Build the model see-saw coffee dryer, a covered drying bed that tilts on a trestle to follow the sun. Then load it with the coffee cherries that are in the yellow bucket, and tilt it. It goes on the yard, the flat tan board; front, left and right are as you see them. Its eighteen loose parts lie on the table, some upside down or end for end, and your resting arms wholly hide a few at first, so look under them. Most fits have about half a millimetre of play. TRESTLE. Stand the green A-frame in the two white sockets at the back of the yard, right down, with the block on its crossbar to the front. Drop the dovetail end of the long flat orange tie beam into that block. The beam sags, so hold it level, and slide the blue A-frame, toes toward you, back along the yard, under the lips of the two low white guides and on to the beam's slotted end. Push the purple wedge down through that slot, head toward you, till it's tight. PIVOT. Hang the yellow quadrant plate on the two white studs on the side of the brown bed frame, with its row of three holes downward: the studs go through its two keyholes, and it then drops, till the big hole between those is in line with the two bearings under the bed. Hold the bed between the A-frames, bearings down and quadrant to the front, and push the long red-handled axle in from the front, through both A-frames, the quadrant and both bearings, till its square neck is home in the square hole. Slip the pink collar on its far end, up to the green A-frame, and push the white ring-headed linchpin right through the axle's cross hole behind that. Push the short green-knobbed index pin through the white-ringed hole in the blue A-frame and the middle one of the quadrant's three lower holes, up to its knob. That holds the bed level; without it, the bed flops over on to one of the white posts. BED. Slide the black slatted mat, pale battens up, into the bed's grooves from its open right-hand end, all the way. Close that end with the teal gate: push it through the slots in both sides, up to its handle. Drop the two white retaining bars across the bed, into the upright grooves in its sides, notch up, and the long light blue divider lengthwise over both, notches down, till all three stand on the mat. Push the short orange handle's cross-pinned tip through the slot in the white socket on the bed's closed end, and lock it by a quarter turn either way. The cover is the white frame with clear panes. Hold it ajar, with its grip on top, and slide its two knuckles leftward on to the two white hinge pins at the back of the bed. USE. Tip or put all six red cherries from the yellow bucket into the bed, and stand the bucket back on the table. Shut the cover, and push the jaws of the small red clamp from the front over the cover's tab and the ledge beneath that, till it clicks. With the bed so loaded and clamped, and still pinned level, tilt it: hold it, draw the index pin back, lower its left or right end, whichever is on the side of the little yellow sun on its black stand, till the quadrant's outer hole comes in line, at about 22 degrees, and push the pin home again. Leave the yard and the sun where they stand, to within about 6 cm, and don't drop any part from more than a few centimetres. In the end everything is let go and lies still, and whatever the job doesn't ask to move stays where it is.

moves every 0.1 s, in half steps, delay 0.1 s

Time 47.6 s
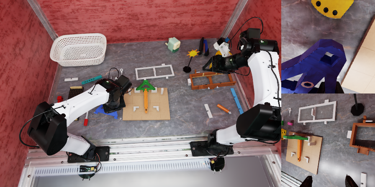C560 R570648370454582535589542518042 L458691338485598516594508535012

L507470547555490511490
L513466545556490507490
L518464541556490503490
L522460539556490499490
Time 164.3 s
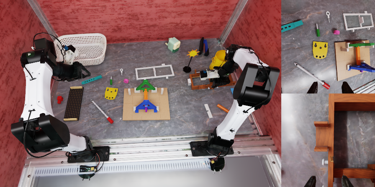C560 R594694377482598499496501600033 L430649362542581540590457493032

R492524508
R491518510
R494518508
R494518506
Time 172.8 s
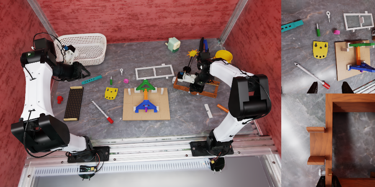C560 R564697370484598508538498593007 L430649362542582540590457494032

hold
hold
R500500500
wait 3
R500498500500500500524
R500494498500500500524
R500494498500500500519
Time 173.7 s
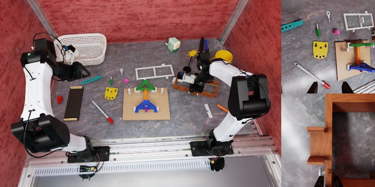C560 R564698370484599507538499593021 L430649362542582540590457494032

R500496498
R502486498
R504476496
R506462498
R508446500
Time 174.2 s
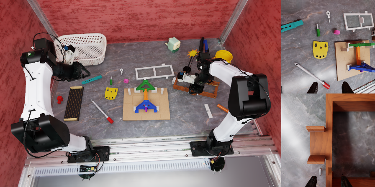C560 R564698370485599507538500593030 L430649362542582540590457494032

R510430505504500502506
R514420507504500504506
R519430523505500514500
R524446535505500522500
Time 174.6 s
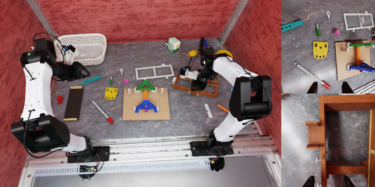C560 R566690372483598508540499592036 L430649362542582540590457494032

R525472548506496530500
R521494549506492532500
R506504534504488526500
R502504532509488525500
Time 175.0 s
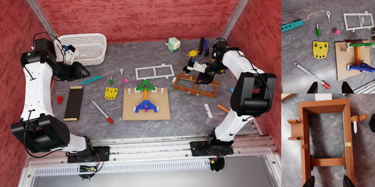C560 R572687379471595512543502590036 L430649362542582540590457494032

R500496534515488521500
R504498538515490521500
R510498537515492517500
R504496530513492513500
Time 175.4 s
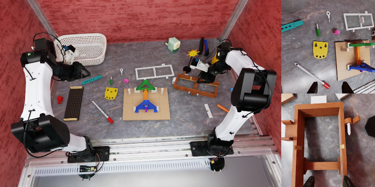C560 R574688383462591513541504591036 L430649362542582540590457494032

R500498526511492511500
R499498524512494509500
R501502524510494509500
R501506522510496507500
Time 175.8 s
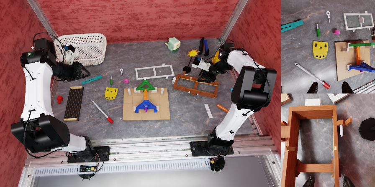C560 R575689386457589516540502592036 L430649362542582540590457494032

R501506520510496507500
R499502516508496504500
R499502510504496504500
R498502504502496504500
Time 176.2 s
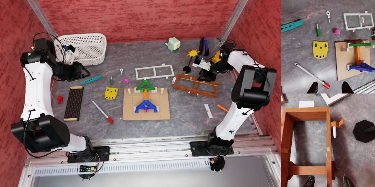C560 R576690388456588520540500592036 L430649362542582540590457494032

hold
hold
hold
hold
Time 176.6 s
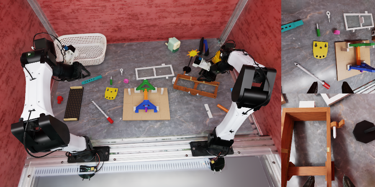C560 R576690388455587519539500592036 L430649362542582540590457494032

hold
hold
R500496502
hold
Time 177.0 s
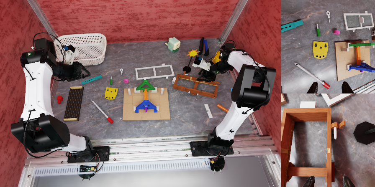C560 R575690388454587519538500592036 L430649362542582540590457494032

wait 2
R492512506
R483522509
R482524507
R480530503
R480532499
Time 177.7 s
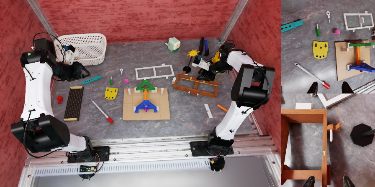C560 R575691390454586521538497593036 L430649362542582540590457494032

R482534495494500500500
R484534493494500500500
R485532491494502500500
R487528489494502500500
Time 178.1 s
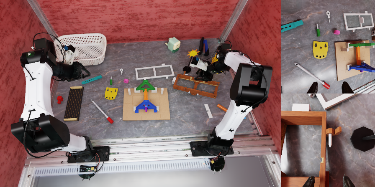C560 R573694392454586521537497593036 L430649362542582540590457494032

R486526491494502500500
R488526491494502500500
R491524489492502500500
R491522487492502500500
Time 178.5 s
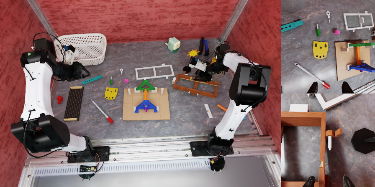C560 R572695392454586522537496593036 L430649362542582540590457494032

R495518486492502500500
R497514486494504500500
R497514486494502500500
R497514486494502500500
R495512486494502500500
R495512486494502500500
R495512486494502500464
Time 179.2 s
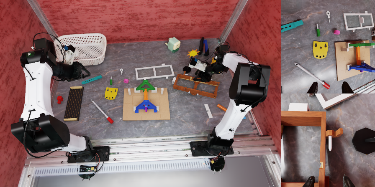C560 R572696392454586521537497593036 L430649362542582540590457494032

R497510490494502500464
R496506494496502500484
R498504496498502498493
R498504496498500498493
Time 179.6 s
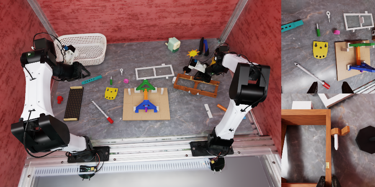C560 R572697391453586520538499592007 L430649362542582540590457494032

R498504496498500498493
R498504496
R498504496
R498504496
R498502496
R498502496
R498504496
R498504496
R498502496
R498494500500498500493 L504520508494502504540
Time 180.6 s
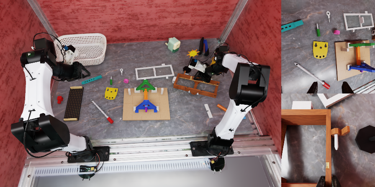C560 R572697391454586520539499592007 L430649362542582540590457494033

R498486502 L509540517488504507540
R498478502 L518580531475506519537
R498470504 L526612542466508526517
R498460506 L535642544460510540509
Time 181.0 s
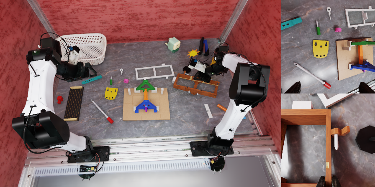C560 R572697391454586520539500592007 L433655364540586532591460493083

R502448508 L540656540457510550500
R493432516510500503493 L542656529461510558500
R483420519512502503493 L539652520466508562500
R473410520516506507493 L519630515479504555500
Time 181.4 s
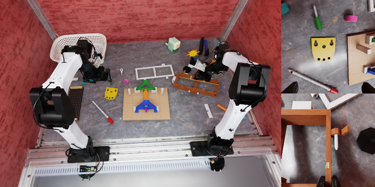C560 R571694390453587518538502592007 L444677369523597509597478489088

R467400524517508509493 L503616510487502543500
R464396526519512511493 L488594507494498530500
R462394528519514513493 L482580503495496520500
R456392525517516517493 L486556501497496514500
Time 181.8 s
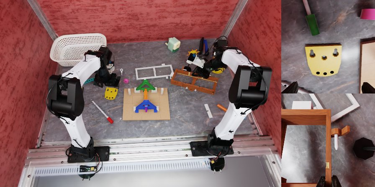C560 R567687391453586521541500591007 L448691370506600502599494486088

R450388525517516521493 L488538499497498510500
R442376525519518525493 L490526495496498508500
R436366524518520529493 L490524491494498508500
R426352524518524533493 L491524487492498506500
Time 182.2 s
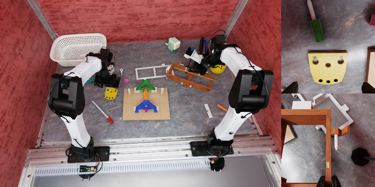C560 R560679392451583526548501588007 L447695372503600504599497487088

R420340525518528537493 L491524487492500506500
R412330523511532545493 L493522488492500506500
R407322523507536553493 L495516490494500504500
R408328531501538556493 L496506494
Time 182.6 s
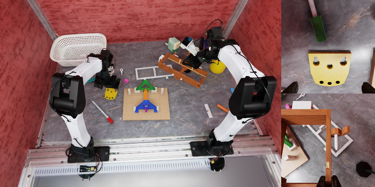C560 R547661394444575534560508580007 L446697371501600501599499488088

R412336537497538558493
R422364558493534554493
R431394576491532552493
R453442591494524542493
